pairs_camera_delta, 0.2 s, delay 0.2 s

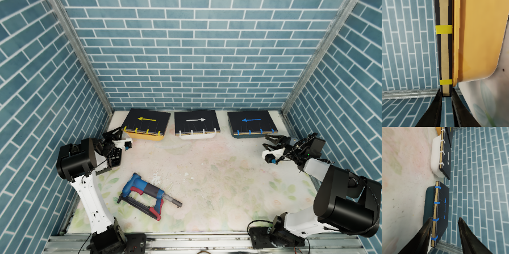R 355 66 790, -62 -37 69, -7 -85 -52, 48. L -389 16 926, 30 -70 64, -2 67 74, 18. Camera 800, 1 -64 -77

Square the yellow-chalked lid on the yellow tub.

R: position x=+0 y=+0 z=+0 grip=+1 | L: position x=+0 y=+8 z=-6 rotation rx=-0.1 ry=-0.4 rz=+0.4 grip=-18
